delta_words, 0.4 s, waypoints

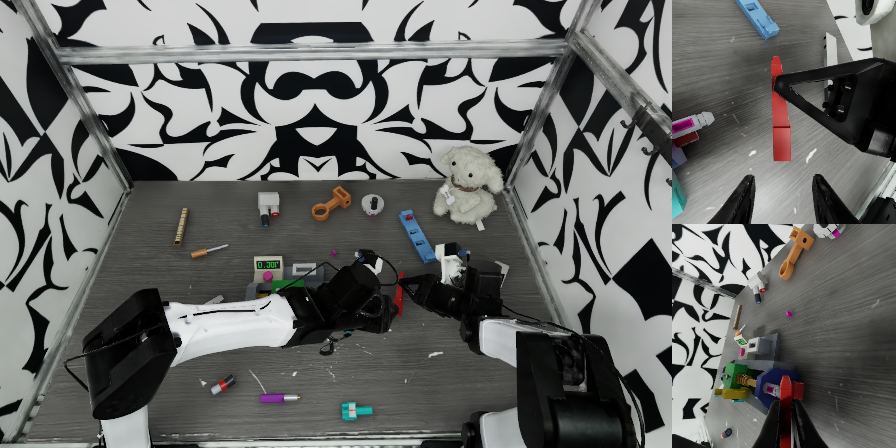R 150 751 458, -68 40 61, 59 80 14, 7. L 97 734 387, 62 67 41, 78 -48 -40, 39. Camera 861, 0 77 64, 100 0 0

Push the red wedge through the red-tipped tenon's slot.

R right 0 tipaway 0 close 7 L right 29 down 38 away 19 tipnear 2 cw 1
